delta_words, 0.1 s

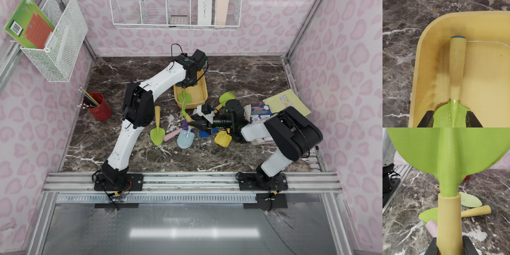R -7 735 409, -99 14 10, 9 -4 99, 23. L -44 785 660, -19 85 50, 98 12 16, 30. Camera 877, -1 89 46, 100 1 0

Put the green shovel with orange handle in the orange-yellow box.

R left 13 up 31 away 34 tipaway 9 tipleft 4 close 23 L left 7 up 47 near 19 tipaway 1 ccw 3 tipright 13 open 1
